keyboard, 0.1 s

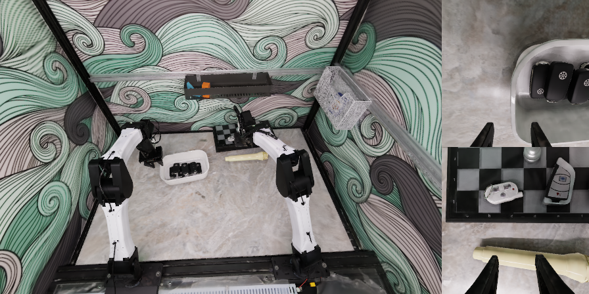R 93 734 661, -12 83 55, 99 3 16, 37. L -318 755 533, 10 99 0, 97 -10 22, 36. Camera 856, -1 76 65, 100 2 0

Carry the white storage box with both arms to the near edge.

R> a13 f4 s6 k1 q1 x1 L> x1
